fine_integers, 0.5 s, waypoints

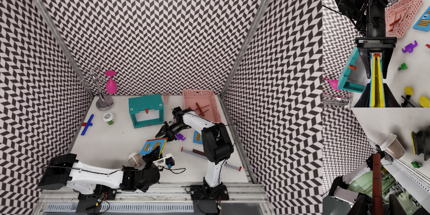R 244 -31 162, -38 86 -35, -38 -49 -79, 35. L 163 -34 200, 92 -35 -19, -36 -50 -79, 14. Camera -119 -55 878, 64 1 -77, 0 -100 -1
24367,-3065,16189,-19778,1532,6585,3526,16270,-3426,19983,-17321,13282,-17260,1388

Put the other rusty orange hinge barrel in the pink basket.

24378,-3060,16192,-19776,1530,6580,2675,16279,-3397,19972,-17321,13282,-17260,0
